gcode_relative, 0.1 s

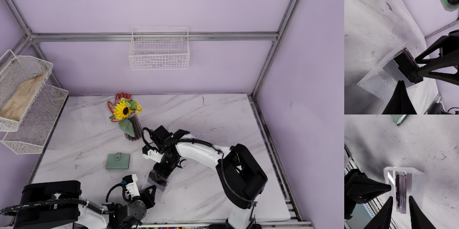R 214 -20 81, -14 34 -93, 80 -52 -31, 29. L 169 11 47, 77 -47 -43, 2 -66 75, 0. Camera -115 -65 882, 63 -1 -78, -2 -100 0

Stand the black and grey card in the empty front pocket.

T1 G91 G1 X-1.0 Y0.3 Z-2.6 A0.0 B0.0 C0.0 S28.3
T2 G91 G1 X-0.3 Y0.1 Z0.0
